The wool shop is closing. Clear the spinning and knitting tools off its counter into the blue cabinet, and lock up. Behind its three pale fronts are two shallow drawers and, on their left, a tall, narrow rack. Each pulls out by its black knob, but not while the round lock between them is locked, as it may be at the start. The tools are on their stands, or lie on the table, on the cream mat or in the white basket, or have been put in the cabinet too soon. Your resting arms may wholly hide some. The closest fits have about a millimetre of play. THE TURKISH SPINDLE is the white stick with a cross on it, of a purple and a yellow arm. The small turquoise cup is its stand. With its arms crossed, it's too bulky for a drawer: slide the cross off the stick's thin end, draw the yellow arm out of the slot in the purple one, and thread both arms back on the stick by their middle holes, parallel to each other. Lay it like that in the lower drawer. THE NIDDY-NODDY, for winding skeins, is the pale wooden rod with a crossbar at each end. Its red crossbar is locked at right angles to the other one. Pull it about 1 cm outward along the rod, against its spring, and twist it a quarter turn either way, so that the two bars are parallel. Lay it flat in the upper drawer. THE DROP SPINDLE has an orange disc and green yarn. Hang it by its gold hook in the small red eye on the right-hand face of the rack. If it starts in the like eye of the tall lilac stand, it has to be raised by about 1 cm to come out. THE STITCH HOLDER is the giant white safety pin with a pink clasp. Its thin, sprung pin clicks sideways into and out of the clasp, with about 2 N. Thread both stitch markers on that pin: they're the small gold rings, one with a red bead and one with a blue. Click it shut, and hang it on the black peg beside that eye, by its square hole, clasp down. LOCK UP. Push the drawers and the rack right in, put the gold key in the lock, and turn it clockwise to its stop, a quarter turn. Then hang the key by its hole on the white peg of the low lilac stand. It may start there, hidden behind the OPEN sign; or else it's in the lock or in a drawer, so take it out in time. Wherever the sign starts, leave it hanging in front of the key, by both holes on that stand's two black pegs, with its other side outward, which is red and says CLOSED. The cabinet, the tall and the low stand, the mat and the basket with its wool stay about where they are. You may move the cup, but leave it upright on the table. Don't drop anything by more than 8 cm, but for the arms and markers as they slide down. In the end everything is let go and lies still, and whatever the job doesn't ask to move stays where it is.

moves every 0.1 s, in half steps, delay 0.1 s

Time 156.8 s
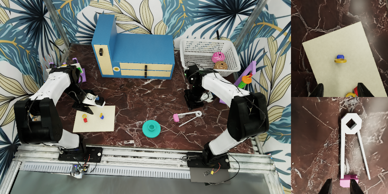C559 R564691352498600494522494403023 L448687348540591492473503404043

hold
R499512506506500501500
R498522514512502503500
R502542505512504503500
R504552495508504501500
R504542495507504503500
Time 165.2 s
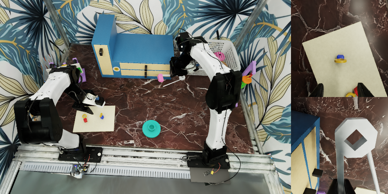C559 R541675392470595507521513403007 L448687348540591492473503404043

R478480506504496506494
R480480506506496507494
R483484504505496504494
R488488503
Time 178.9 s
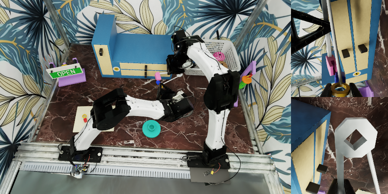C559 R537673395473595513525520405006 L529670376478509597480597487022

R468496464486494511494 L534502522498504484490
R463496460484494512494 L532502521496506483490
R461496459484494512494 L531502520496506483490
R460496456483492514494 L530500517497506481490
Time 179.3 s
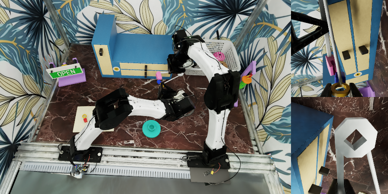C559 R538673396474595515525521406006 L531670377477508597479597487022

R458496455483492514494 L528500515497506481490
R458496455483492514494 L528500515495506481490
R457496455483492514494 L527500514495508481490
R457496455482492516494 L527500514495508481490
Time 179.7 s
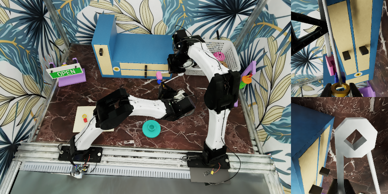C559 R539673396475596515525522406006 L531670377477508597478597487022

R456496452482492516494 L525500513495508481490
R456496452480492515494 L525500513496508479490
R456496452480492515494 L526500511496508479490
R456496452480492515494 L526500511496508479490
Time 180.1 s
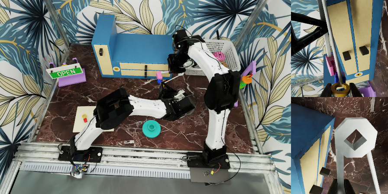C559 R539673396475595516525522406006 L531670378476507597478597487022

R456498452480492515494 L524500510495508481490
R456498452480492515494 L524500510495508481490
R456498452480492515494 L524500510495508481490
R454498451480492515494 L524500510495508481490
R456498452480492515494 L524500510495508481490
R456498452480492515494 L524500510495508481490
R500500500500500500494 L500500500500500500490
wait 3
L497502497497500501490
L492502494498500505490
L482498486498502505490
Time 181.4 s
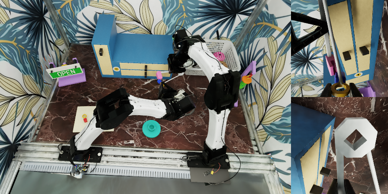C559 R538672396474595516525522406007 L531670378476508597479597487022

L473498482497500507490
L463492475497500507490
R505500502 L458482471
R508498506 L457474468
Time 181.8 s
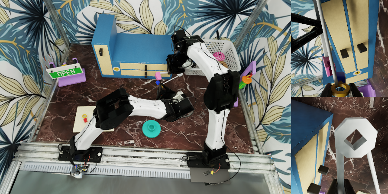C559 R537673395473595513526520406007 L528671376476509597477596486022

R510498511503502497494 L456468465501500498490
R511498509 L460470472
R508498508503502499494 L463474475503500497490
R504496502499502502494 L469480482
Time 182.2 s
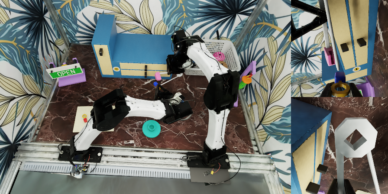C559 R537673395473595513526520406007 L525669373477509597479597486022

R501496494496504505494 L473480486
R500496489492504508494 L481478489
R501496487490506509494 L484478493
R502496486490504509494 L487478494502500501490
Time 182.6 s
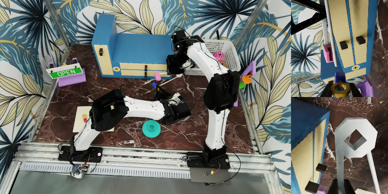C559 R536673393471595511525518405007 L524669372477509597480597486022

R503494488490504507494 L493480497
R503494493493504506494 L501482503
R503494497497504503494 L507488505
R504494502 L508490508
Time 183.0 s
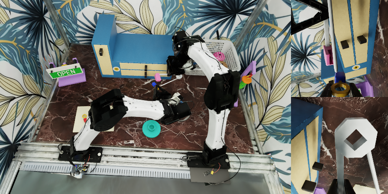C559 R536673392469595507524515404007 L524668372477509597481597486022

R505494504 L511492509
R505494504 L515494511
R503494503 L513496510500500504490
R502494505 L513502510
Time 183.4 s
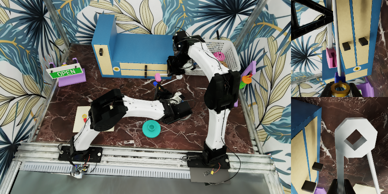C559 R537673392469595507523515404007 L526667372478509597482597487022

R500496504 L510508511499498506490
R499496502 L507510510499498506490
L503510508499498506490
L496512505499498508490
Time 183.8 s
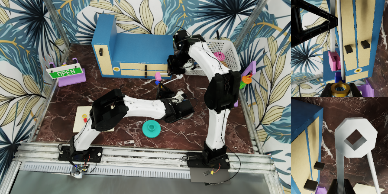C559 R537672392468595508522515404007 L528666373478509597482598487022

L496512505499498508490
L496512505499498508490
L498510505499498506490
L497506503
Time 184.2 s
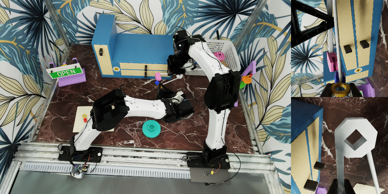C559 R537672392468595508522515404007 L527667373477509597480597486022

hold
hold
hold
hold
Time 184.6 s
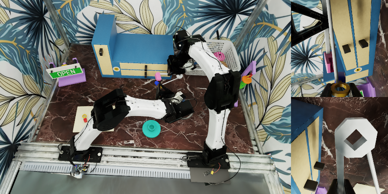C559 R537672392468595508522515404007 L527668373477509597479597486022

L500496500
L499496502
L498496504
L498496504
L497496503
L497496503
L494498504
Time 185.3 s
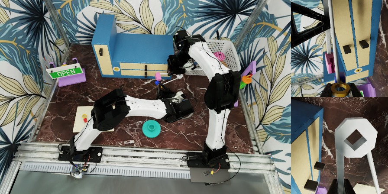C559 R537672392468595508522515404007 L528668374477509597479597486022

R498500499 L494498504
R495502498500498500494 L493498501
R493502497 L495492502
R491502496500496500494 L498490499
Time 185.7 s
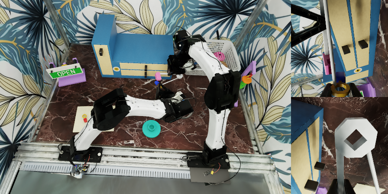C559 R537672392468595508522515404007 L527669375476509597478597486022

R487502494 L499490497
R484500493 L499490497
R482500490500494500494 L499490497
R482500490500494500494 L501488498
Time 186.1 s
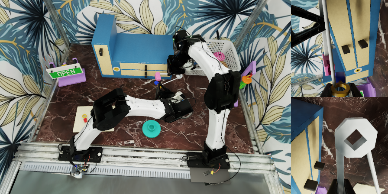C559 R536672392468594508522515404007 L527669374476509597478596486022

R479500489500492500494 L501490498
R479502489500494500494 L503490499
R479502489500494500494 L506490501502500495490
R479502489500494500494 L513492506503500493490
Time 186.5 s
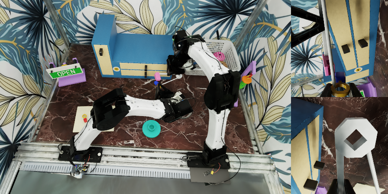C559 R536672392468594508523516404007 L527669374476509597477596486022

R481502489499494502494 L519492511503500493490
R481502489499494502494 L528496517503500493490
R480502487497494501494 L535498520504500491490
R482502481496494500494 L537498521505500489490
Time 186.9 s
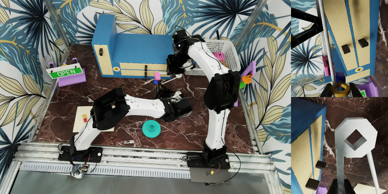C559 R536671394468594510522518404007 L526669376476509597474595484022

R484504478494494499494 L542500519506500487490
R481506474493492501494 L546502520506502487490
R480506471490492502494 L548502521506502485490
R475504467489492506494 L547500518505502483490
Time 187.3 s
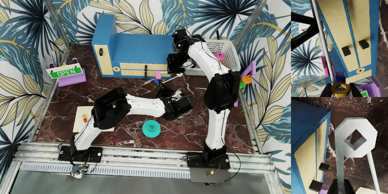C559 R537671395471595514522521405006 L528670378475509596471594484022

R472506464486490507494 L546500514506502481490
R470506458483490508494 L548500515506502481490
R468506458483490510494 L547500512506502481490
R467506455483490510494 L543498510505502478490
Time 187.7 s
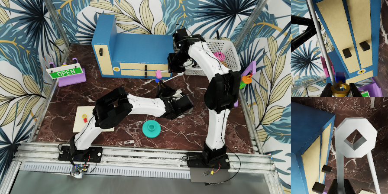C559 R538671397473595516523522405006 L529670379474508596470594484022

R464508453480490511494 L542498508504504480490
R464508453480490511494 L541498507503504477490
R463508451480490511494 L541498507503504477490
R463510451480490511494 L541498507503504477490
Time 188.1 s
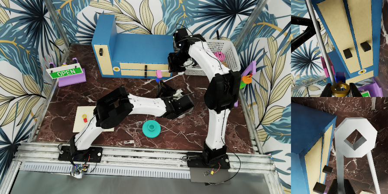C559 R538671397473595517523523405006 L529670379474507596470594485022

R463510451480490511494 L541500507503504479490
R463510451480490511494 L541500507503504479490
R463510451479490513494 L539500506503504479490
R463510451479490513494 L539500506503504477490
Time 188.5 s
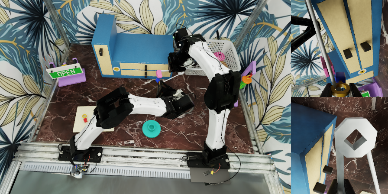C559 R539671397474595517523523405006 L529670379474507596470594485022

R463510451479490513494 L539500506503504477490
R463510451479490513494 L539500506503504479490
R463510451479490513494 L539500506503504479490
R500500500500500500494 L500500500500500500490
hold
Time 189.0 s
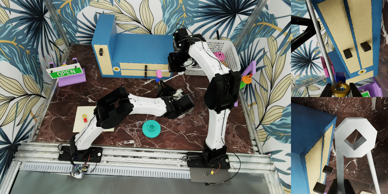C559 R539671397474595517523523405006 L529670379474507596470594485022

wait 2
L495502496498500504490
L489502491496500509490
L481500483496500509490
L476498474496500509490
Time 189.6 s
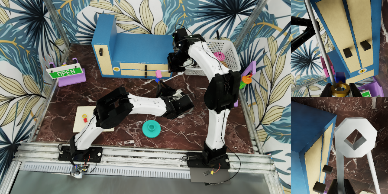C559 R537671396473595516523523406007 L528670379474508596468593484022

R507500503 L474494469497500507490
R510500507 L471494466499500506490
R511500509 L473492466501500503490
R509500508 L474492469501500498490
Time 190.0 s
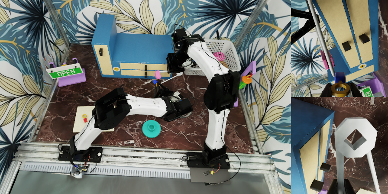C559 R537671395472595515524522405007 L525668374474508596467593483022

R505500504 L481492474502500495490
R504500502500502500494 L485492480503498493490
R502502495497502503494 L490496487
R503504488491500505494 L493500490
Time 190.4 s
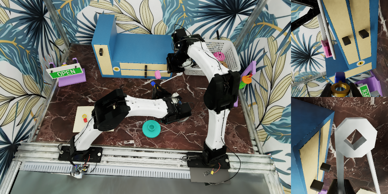C559 R537671395472595515524522405007 L522665371474508596474595485022

R503506484488500508494 L496512494
R503508479486500507494 L498522495498500510490
R502508481488500508494 L505528498498502510490
R499508482489500506494 L513530501499502508490
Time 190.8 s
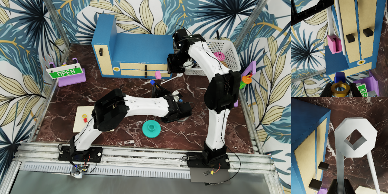C559 R537671394469595511523519404007 L522663371474508596477596486022

R499508487491500505494 L517530505498502510490
R502508490495500502494 L518530508497500512490
R503508493 L516532509499500513490
R505508493 L517532512498500514490
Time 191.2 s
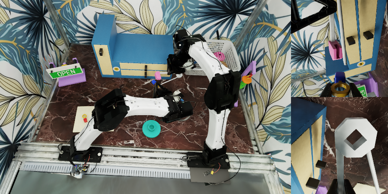C559 R537671393468594509523517404007 L524664372474508596478597486022

R503504497 L517530512498500514490
L516526509496500514490
L515526511497500512490
L513526510497500512490
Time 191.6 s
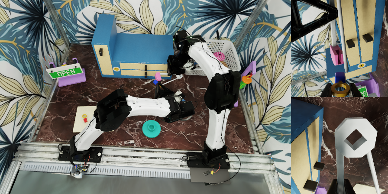C559 R537672392468594508523515404007 L526664372475508596476596486022

L509526508498500510490
R500496500 L506528507498500510490
R500496500 L503528508498500510490
R500496500 L499528506497500512490
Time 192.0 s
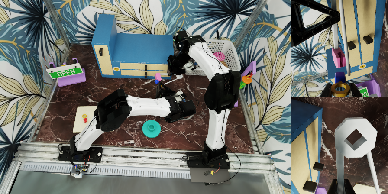C559 R537673392468594507523515404007 L528664373475507597475596486022

R500496500 L498528505497498512490
R500496500 L496522505498498510490
R500496500 L498520505499498508490
R500496500 L498516504
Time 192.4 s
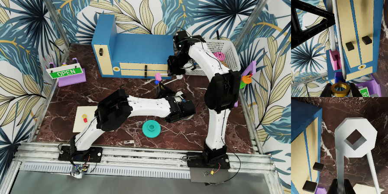C559 R537673392468594507523515404007 L527667373475507596472595485022

R500496500 L499508502
R500496500
R500496500
R500496500
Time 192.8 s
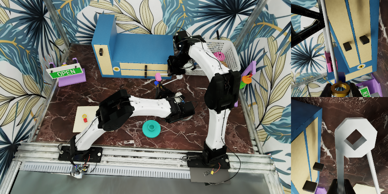C559 R537673392468594507523515404007 L527668374474507596471594485022

R500496500
R500496500
hold
hold
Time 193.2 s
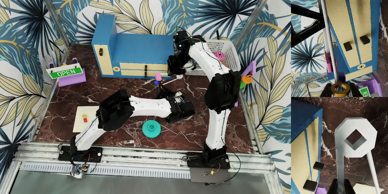C559 R537672392468594508523515404007 L527668374474507596471594485022

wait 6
R498500499
hold
R495500498
R491500496498498499494
R487500494
R485500494500496500494
R483500495
R479500493
R480500491500494500494
R476500490497494501494
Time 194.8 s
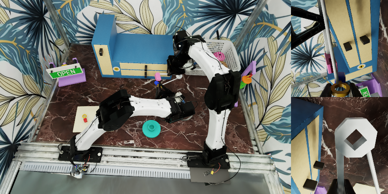C559 R536672392468594508523516404007 L527668374474507596471594485022

R477500488497494501494 L504500502499500497490
R475500487497494501494 L507498503501500494490
R477500488497494501494 L514500508501500494490
R478500486497494501494 L520502513501500492490
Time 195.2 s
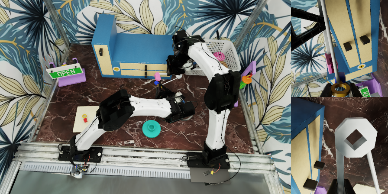C559 R536672392468594509524517404007 L527668374474507596471594485022

R479500484495494502494 L525506518
R481500483495494502494 L525508522499500497490
R478500481494494504494 L525508522
R474500480492496508494 L527508523499500493490
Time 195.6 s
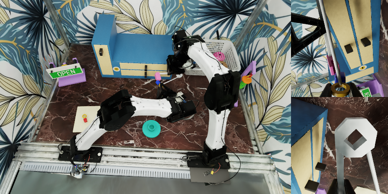C559 R537672394471595512524519405007 L529669375474505596467593486022

R474500475490496509494 L530508522498500490490
R473502473488496508494 L532510523497502488490
R472502470487494510494 L531508520496502483490
R469502467484494512494 L531508520495504481490
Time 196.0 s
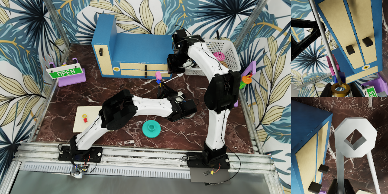C559 R538671395474595515525522406006 L531669377472503596462591486022

R466504463484494512494 L533512519496504479490
R463506460481494513494 L530512516496504479490
R462510457481494513494 L527514512496504479490
R459510454478494514494 L526512509495504476490
